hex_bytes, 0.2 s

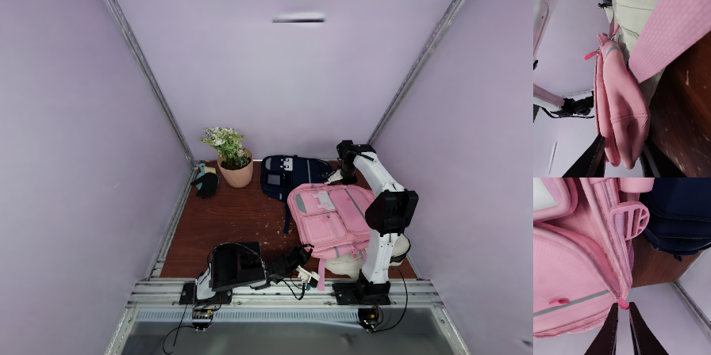R 394 634 498, 29 95 15, 0 -16 99, 12. L 173 700 202, 82 10 56, -18 98 10, 33. Camera 790, -1 77 64, 100 1 0

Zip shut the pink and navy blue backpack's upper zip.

8457E57EA7C57F1779FFF7F67FF7FE80C80F808FFF
